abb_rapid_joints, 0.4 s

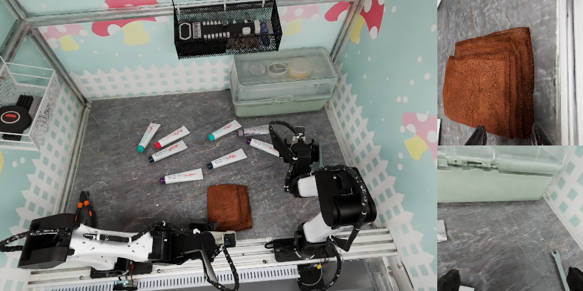R joints 0 89 19 49 21 -4, 371 -358 93, 88 -33 -34, -27 -94 21, 94. L joints -92 76 33 -9 -25 16, 70 -13 76, 45 -55 -70, -86 -5 -51, 34. Camera -132 -25 946, 52 -2 -86, -8 -100 -2
T_ROB_R: MoveAbsJ [0.5,89.4,18.7,49.5,20.6,-4.3], vmax, fine, tool0;
T_ROB_R: g_MoveTo 93.8;
T_ROB_L: MoveAbsJ [-92.2,75.9,32.6,-8.6,-25.3,15.7], vmax, fine, tool0;
T_ROB_L: g_MoveTo 34.1;

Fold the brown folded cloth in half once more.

T_ROB_L: MoveAbsJ [-94.2,78.6,36.0,-10.6,-24.4,16.2], vmax, fine, tool0;
